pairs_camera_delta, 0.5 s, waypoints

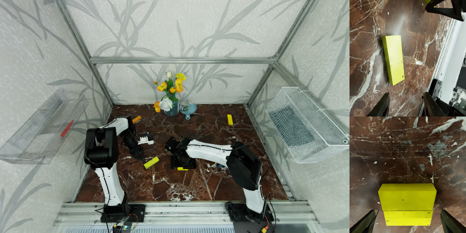R 46 292 767, 0 65 76, 100 0 0, 92. L -184 240 751, 49 84 24, 38 4 -92, 47. Camera 796, 0 -64 -77

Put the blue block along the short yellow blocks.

R: position x=+79 y=-83 z=+5 rotation rx=+3.8 ry=+0.7 rz=+1.5 grip=-15 | L: position x=+56 y=+6 z=-49 rotation rx=+2.4 ry=+10.8 rz=+0.0 grip=+5
